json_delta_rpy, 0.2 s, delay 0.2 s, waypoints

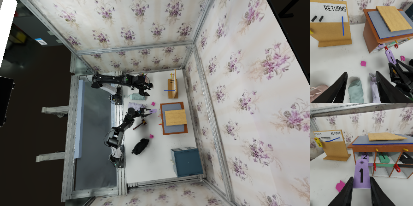R 325 72 135, 99 9 -11, 8 -99 -7, 33. L 338 236 219, 65 -30 -70, -28 -95 15, 60. Camera 352 -168 1279, 3 27 -96, 99 -11 0

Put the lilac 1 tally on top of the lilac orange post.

{"right": {"position": {"x": 12.3, "y": -1.7, "z": -9.4}, "rotation": {"roll": -2.8, "pitch": -1.5, "yaw": -5.1}, "grip": 0.24}, "left": {"position": {"x": -2.9, "y": 24.8, "z": 2.1}, "rotation": {"roll": 5.5, "pitch": -1.5, "yaw": 4.1}}}
